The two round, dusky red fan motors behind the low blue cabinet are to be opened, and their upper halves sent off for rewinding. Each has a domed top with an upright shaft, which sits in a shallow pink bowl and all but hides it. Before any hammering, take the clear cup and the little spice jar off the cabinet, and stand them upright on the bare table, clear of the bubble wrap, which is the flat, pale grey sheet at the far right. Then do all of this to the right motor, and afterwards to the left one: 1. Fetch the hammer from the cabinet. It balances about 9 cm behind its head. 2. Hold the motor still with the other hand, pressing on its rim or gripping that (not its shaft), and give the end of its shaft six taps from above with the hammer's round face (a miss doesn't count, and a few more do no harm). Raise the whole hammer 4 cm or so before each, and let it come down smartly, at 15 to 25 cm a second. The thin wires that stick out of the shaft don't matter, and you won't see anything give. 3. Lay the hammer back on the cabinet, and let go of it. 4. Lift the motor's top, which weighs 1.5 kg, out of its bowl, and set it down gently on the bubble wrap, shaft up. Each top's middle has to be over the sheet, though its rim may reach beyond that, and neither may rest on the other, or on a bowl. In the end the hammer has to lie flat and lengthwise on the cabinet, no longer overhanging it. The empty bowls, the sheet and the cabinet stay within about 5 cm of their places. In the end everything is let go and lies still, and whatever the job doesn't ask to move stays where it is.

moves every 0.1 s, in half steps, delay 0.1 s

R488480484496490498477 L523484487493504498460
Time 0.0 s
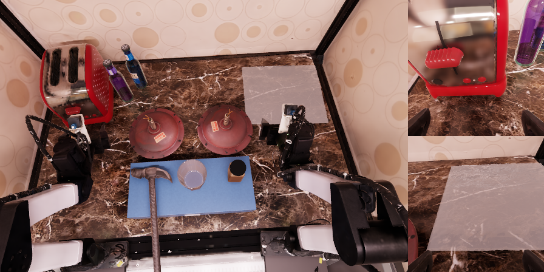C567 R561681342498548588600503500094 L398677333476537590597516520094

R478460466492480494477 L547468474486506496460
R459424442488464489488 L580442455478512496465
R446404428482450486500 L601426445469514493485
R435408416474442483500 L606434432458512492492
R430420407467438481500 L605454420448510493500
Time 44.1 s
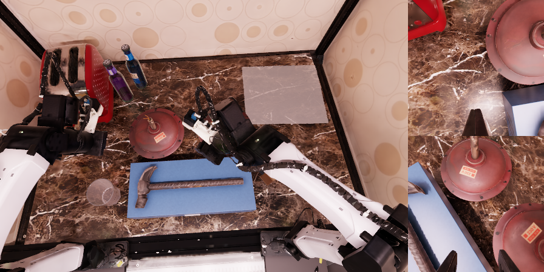C567 R499656315452582531559504581044 L421660313505593536599500486000

R599520584479564476500
R594524572480560478500
R584518564481554479500
R566516543485542484500
R552512531488532487500
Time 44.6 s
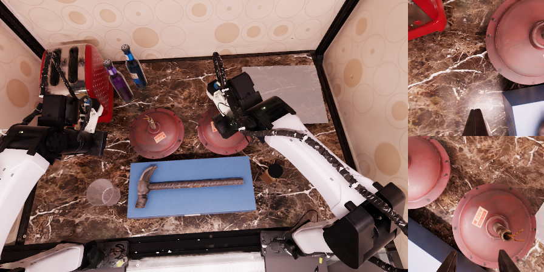C567 R512658332472589537584503555044 L421660313505593536599500486000

R538512512491520490500
R525510501492512491500
R519508497493506493500
R516508497495504494500
R513506499495504494500
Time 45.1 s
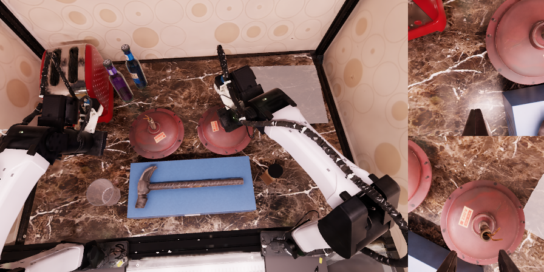C567 R515658333477590537587502549044 L421660313505593536599500486000

R513506499495504494500
R510506499496504496500
R509506498
R506504497
hold
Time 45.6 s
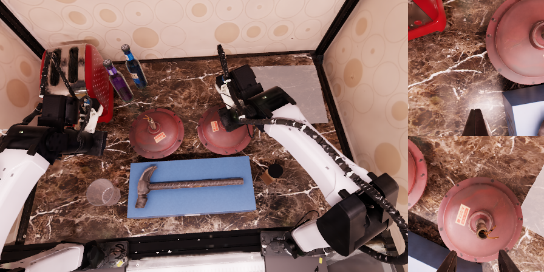C567 R517659333480591536588501547044 L421660313505593536599500486000

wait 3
R500524508
R499542514
R499556520500502500500
R496546517
R492534518
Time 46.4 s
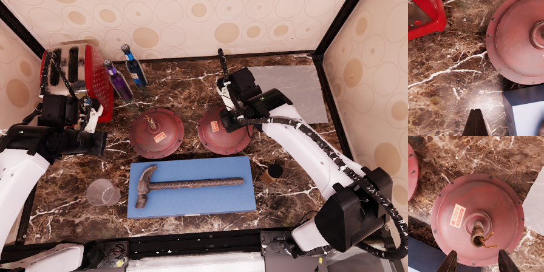C567 R518666334481592534589501546044 L421660313505593536599500486000

R490524519505500503500
R490526519
R492528515
R494526514
R492522512
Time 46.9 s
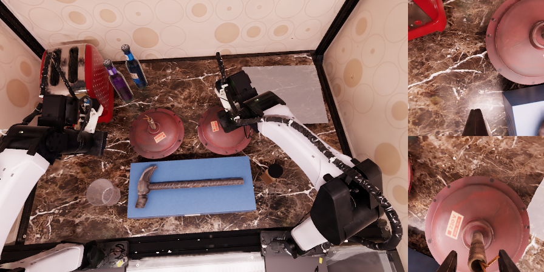C567 R517670337481592535589501546044 L421660313505593536599500486000

R492522512
R494524511
R495520507
R497514505
R497510505
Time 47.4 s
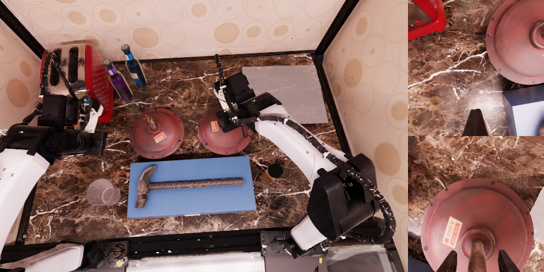C567 R516672338481592535589501546044 L421660313505593536599500486000

R498508504
R499508501
R499508501
R499508501
R499506501
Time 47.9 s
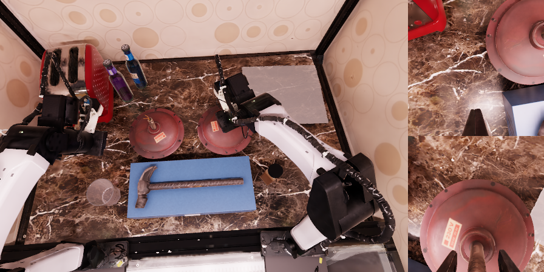C567 R516673338480591536589501546044 L421660313505593536599500486000

hold
hold
hold
hold
R499500499500498500460
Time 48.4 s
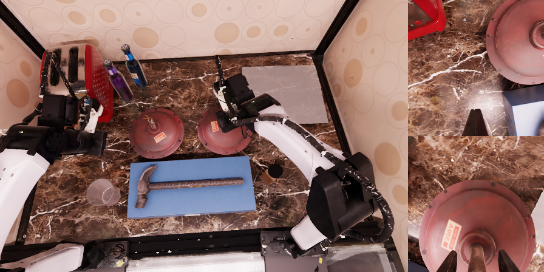C567 R516673339480591536589501546044 L421660313505593536599500486000

R499500499500498500460
R500500500500500500476
R501500499500500500485
R501500499500500500485
R501500499499500499485
R497482505
R495464512
R492448518
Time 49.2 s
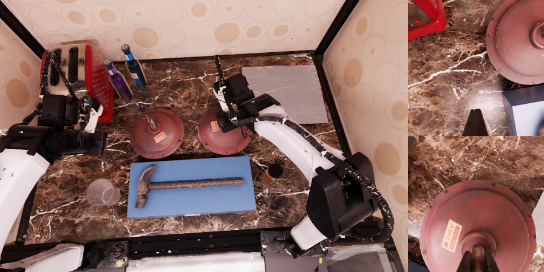C567 R515673339481592535589501546015 L421660313505593536599500486000

R489430523
R486414526505500503490
R484400530510500505490
R482386534514500506490
R479374540519500510490
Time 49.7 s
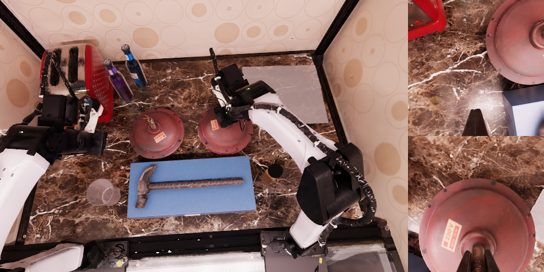C567 R515671340486595526589501546015 L421660313505593536599500486000

R479378537523500511490
R481382536528500513490
R481386536530500516490
R479388540533500516490
R476388543534500518490
